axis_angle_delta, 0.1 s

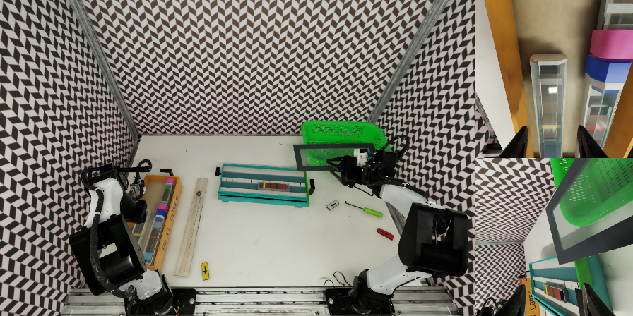R 418 -281 169, 69 56 -45, -20 -45 -87, 50. L 234 421 108, 4 0 -100, -8 -100 0, 44. Camera -129 80 883, 63 -1 -77, -1 -100 1

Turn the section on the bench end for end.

right position: -1.4 2.9 -0.5; rotation: -0.43 0.30 0.85 15.8; gripper: 4.4
left gripper: 4.5
